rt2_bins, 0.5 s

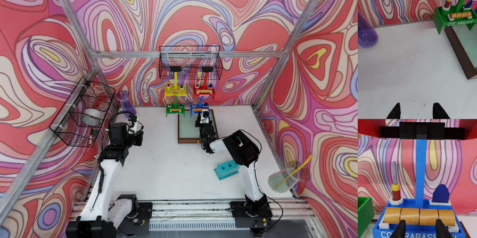R 525 -92 166, 99 2 14, 2 -100 -1, 33. L 327 276 236, 81 -15 -57, -18 -98 0, 32. Camera -122 58 885, 64 0 -77, -1 -100 -1

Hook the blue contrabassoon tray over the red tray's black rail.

0 111 129 131 129 127 128 164 128 128 128 128 128 128 164
